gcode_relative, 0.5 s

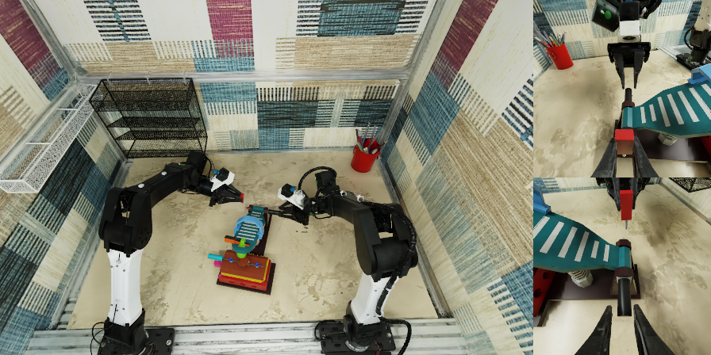R 364 -119 104, 18 84 -51, 98 -21 0, 24. L 401 25 142, -17 -93 -32, -98 19 -4, 15. Camera -122 -65 881, 63 0 -77, -3 -100 -2

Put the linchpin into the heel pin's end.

T1 G91 G1 X0.0 Y0.0 Z0.0 A0.0 B0.0 C0.0 S22.6
T2 G91 G1 X-0.7 Y-4.9 Z-10.2 A-0.1 B0.0 C0.1 S0.0
